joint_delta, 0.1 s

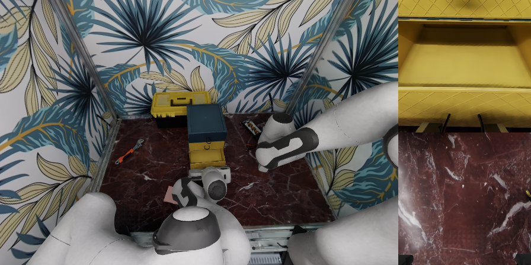R joints -45 3 8 -156 -2 159 -9, 379 -252 121, 0 -1 -100, 96 -29 0, 78. L joints -53 59 42 -135 -55 189 8, 362 4 36, 67 5 -74, 8 -100 0, 31. Camera -67 64 872, 63 -2 -78, -1 -100 1

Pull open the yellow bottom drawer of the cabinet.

R500500500500500500500501 L413505516465469471468495
